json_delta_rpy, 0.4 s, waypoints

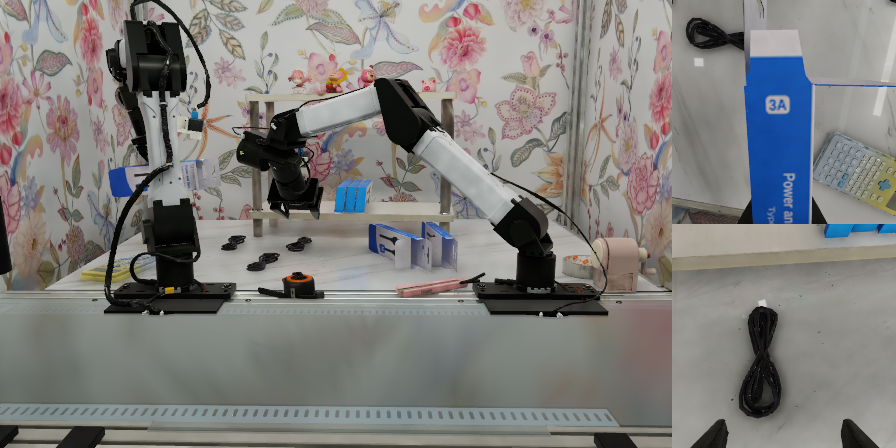R 335 117 88, 69 -12 -72, -18 -98 -1, 64. L 303 407 188, 11 -27 -96, -99 -14 -7, 21. Camera -1071 -17 333, 98 4 -19, 4 -100 -1

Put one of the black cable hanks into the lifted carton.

{"right": {"position": {"x": -1.0, "y": -5.3, "z": -0.2}, "rotation": {"roll": -1.5, "pitch": -0.2, "yaw": -0.9}, "grip": 0.67}, "left": {"position": {"x": 3.1, "y": -3.5, "z": 0.8}, "rotation": {"roll": -1.9, "pitch": 0.0, "yaw": -0.1}, "grip": 0.21}}
